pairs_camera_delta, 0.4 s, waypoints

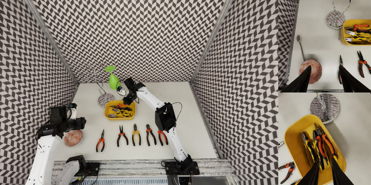R -102 74 924, -44 44 78, 50 -60 63, 30. L -375 183 745, 0 9 100, 100 -2 0, 67. Camera 869, -1 -64 -77

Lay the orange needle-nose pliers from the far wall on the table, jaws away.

R: position x=-22 y=-1 z=-3 rotation rx=-0.5 ry=-6.2 rz=-3.7 grip=+1 | L: position x=+0 y=+0 z=+1 rotation rx=-0.5 ry=-0.3 rz=+0.2
